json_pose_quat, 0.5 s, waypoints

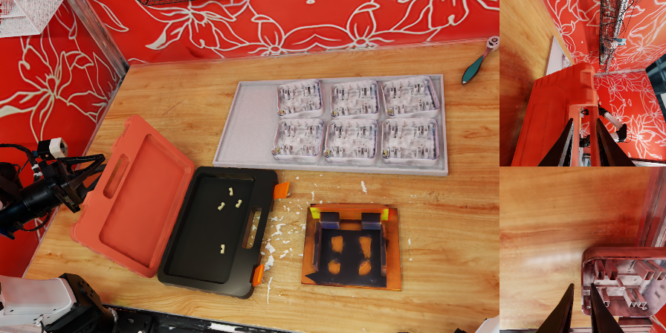R 228 -460 26, -1 1 -100, -14 -99 0, 24. L 250 309 195, 70 -71 -13, -1 -19 98, 32. Camera -92 -191 705, 53 32 -79, 19 -95 -26
{"right": {"position": [0.228, -0.460, 0.026], "rotation": [0.003, -0.998, 0.068, 0.005], "gripper": 0.024}, "left": {"position": [0.250, 0.309, 0.195], "rotation": [0.590, 0.715, 0.234, 0.294], "gripper": 0.032}}

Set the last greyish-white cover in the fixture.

{"right": {"position": [0.223, -0.457, 0.034], "rotation": [0.008, -0.999, 0.048, 0.015], "gripper": 0.000}, "left": {"position": [0.250, 0.310, 0.195], "rotation": [0.590, 0.714, 0.235, 0.294]}}
